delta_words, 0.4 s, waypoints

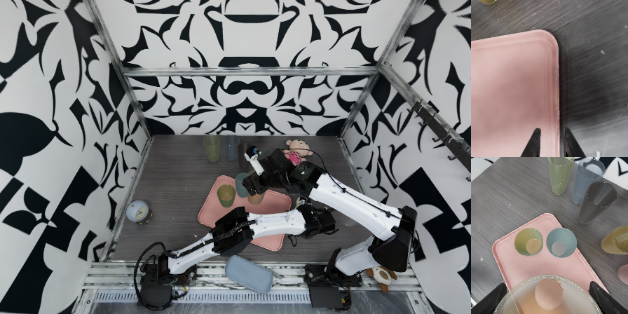R 68 632 418, -43 74 52, 78 1 63, 80. L 226 839 343, -5 85 52, 90 27 -35, 23. Camera 896, 0 78 63, 100 0 0

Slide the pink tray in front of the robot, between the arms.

R left 3 up 7 away 5 tipaway 2 cw 1 tipleft 1 close 11 L left 1 up 28 near 6 tipnear 1 ccw 1 tipright 1 open 1
